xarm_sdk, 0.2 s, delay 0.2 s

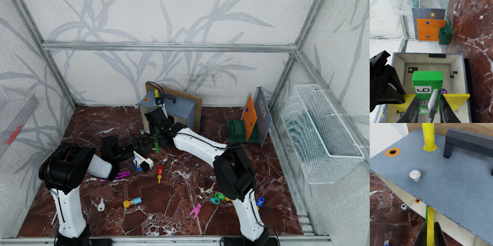R 469 44 200, 83 15 -53, 17 -99 -1, 6. L 386 74 140, 44 -89 -5, -7 3 -100, 25. Camera -151 -43 902, 65 -2 -76, -1 -100 2
right.set_servo_cartesian([468.5, 44.1, 200.3, -179.4, -57.8, 9.3])
right.set_gripper_position(53)
left.set_servo_cartesian([386.1, 73.7, 140.1, -93.0, -2.7, -153.5])
left.set_gripper_position(230)

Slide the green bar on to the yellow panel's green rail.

right.set_servo_cartesian([469.5, 43.4, 198.2, -179.4, -58.0, 8.8])
right.set_gripper_position(0)
left.set_servo_cartesian([399.0, 63.1, 158.8, -89.9, -0.5, -155.1])
left.set_gripper_position(0)
